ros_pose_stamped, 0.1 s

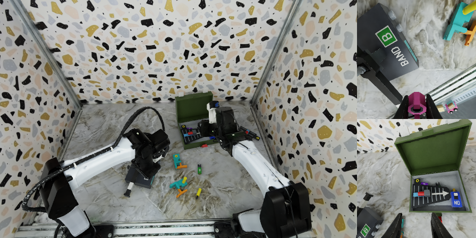R 392 -183 229, 74 34 -58, 21 -94 -27, 39. L 200 64 153, 0 2 -100, -68 -73 -2, 20. Camera -119 -55 884, 64 -2 -77, -3 -100 0
right_pose: {position: {x: 0.3923, y: -0.1830, z: 0.2287}, orientation: {x: -0.889, y: -0.039, z: -0.423, w: 0.171}}
right_gripper: {position: 0.0391}
left_pose: {position: {x: 0.1996, y: 0.0640, z: 0.1530}, orientation: {x: -0.931, y: 0.366, z: 0.001, w: 0.010}}
left_gripper: {position: 0.0201}

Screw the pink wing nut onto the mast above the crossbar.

right_pose: {position: {x: 0.3855, y: -0.1507, z: 0.2220}, orientation: {x: -0.863, y: -0.018, z: -0.429, w: 0.266}}
right_gripper: {position: 0.0381}
left_pose: {position: {x: 0.2070, y: 0.0665, z: 0.1584}, orientation: {x: -0.962, y: 0.272, z: -0.001, w: 0.006}}
left_gripper: {position: 0.0079}
